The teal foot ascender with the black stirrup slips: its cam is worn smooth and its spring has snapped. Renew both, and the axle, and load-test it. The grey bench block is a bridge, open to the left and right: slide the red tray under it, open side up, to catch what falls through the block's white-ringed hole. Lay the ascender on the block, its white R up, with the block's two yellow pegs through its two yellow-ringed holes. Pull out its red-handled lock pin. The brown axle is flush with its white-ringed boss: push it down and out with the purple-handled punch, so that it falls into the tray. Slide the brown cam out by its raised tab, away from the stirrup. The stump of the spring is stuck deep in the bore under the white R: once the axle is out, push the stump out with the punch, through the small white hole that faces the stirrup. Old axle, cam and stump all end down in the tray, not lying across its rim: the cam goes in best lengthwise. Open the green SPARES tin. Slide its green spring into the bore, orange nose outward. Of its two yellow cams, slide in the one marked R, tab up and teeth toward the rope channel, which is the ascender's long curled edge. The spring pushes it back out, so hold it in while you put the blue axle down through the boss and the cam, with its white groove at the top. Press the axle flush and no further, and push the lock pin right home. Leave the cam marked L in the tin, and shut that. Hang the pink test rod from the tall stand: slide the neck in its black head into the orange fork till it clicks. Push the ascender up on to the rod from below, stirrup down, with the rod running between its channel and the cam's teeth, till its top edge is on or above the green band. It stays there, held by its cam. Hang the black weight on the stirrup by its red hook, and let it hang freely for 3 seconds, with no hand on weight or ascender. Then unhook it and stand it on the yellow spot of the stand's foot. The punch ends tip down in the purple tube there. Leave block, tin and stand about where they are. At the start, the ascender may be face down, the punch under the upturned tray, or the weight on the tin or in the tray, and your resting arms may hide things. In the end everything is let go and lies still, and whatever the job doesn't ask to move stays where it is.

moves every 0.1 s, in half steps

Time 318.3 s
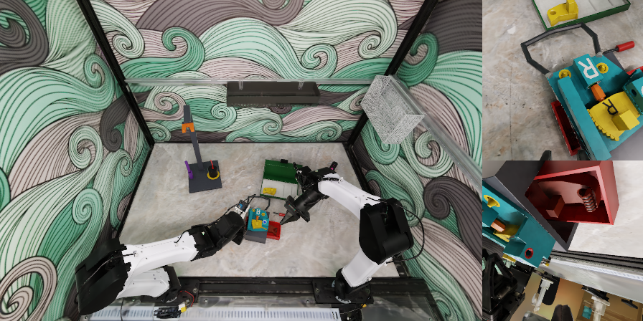C551 R538694328437570466573538444000 L502699334545566560580499440020

R504500499540454503500 L533466498513574478500
R503498500541452504500 L531464496514574477500
R503498500542452503500 L531464496516576476500
R504498502542452503500 L530462495517576474500
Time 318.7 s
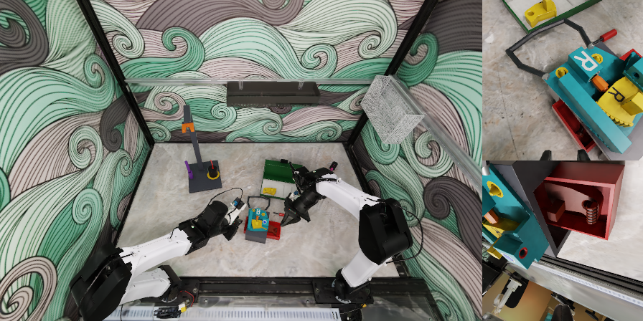C551 R539696327444575465582546467000 L499701337561564547564496423020

R503498503544452504500 L529466493517576474500
R502496506545454506500 L525472492517578474500
R502494506546454507500 L522474492517578474500
R503494503546452507500 L522468494520578474500
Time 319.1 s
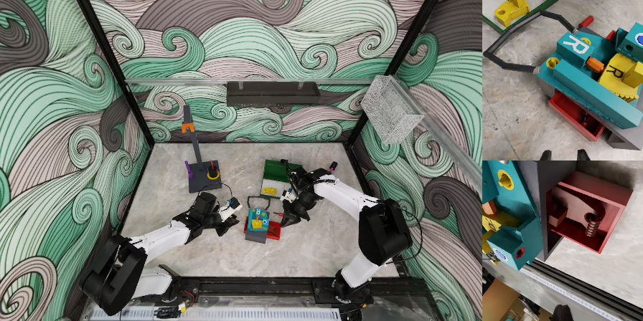C551 R539698327450580468586551492000 L496705338573562528542493409020

R503494500546452507500 L524460497523578472500
R504498499545452506500 L520458498522576470500
R506498500545452506500 L513470494520574472500
R504498502545454506500 L508478491516574473500
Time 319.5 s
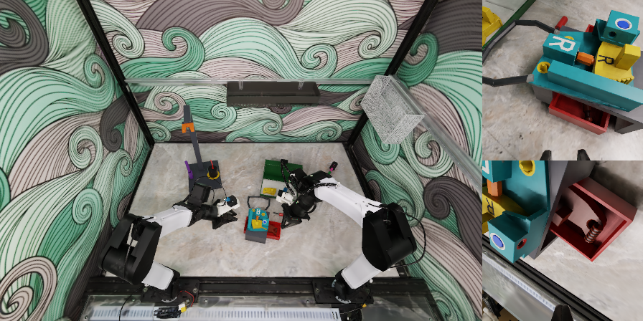C551 R540699326455585472584551519000 L495706341581558509514495401020

R503498503546454505500 L514484485513570473500
R503498503546452505500 L520486483512564471500
R501498504546452505500 L530478474509546474500
R502498506545452506500 L534470473505532475500
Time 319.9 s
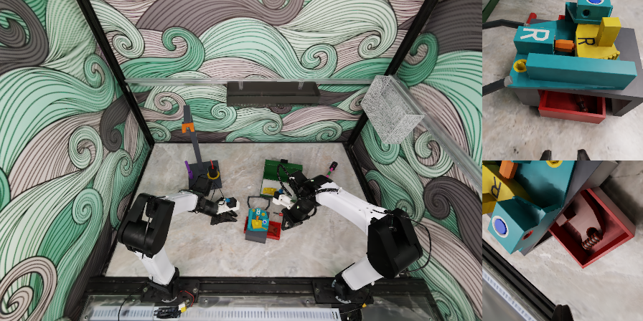C551 R540701325459588478576547545000 L496710341582556491490498401020

R501498507545452506500 L531462478503520476500
R501498507546454507500 L529460488503514476500
R499496508546454507500 L525462492502512477500
R499496508548452506500 L522462494502510477500
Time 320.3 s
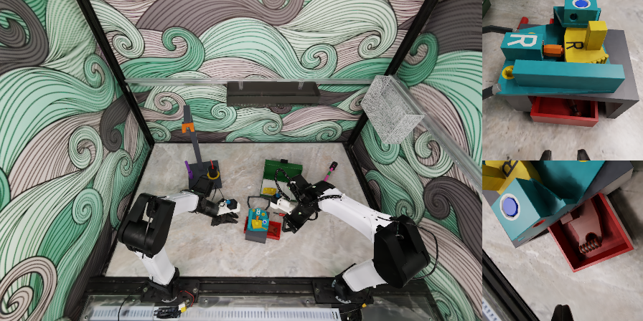C551 R541702325461591485564538567000 L497710340582556489487499401020

R496494511548452506500 L522462494502510477500
R496496511548452506500 L522462494502510477500
R498496513546454507500 L520464496501508480500
R498496513546454507500 L517470498501506483500
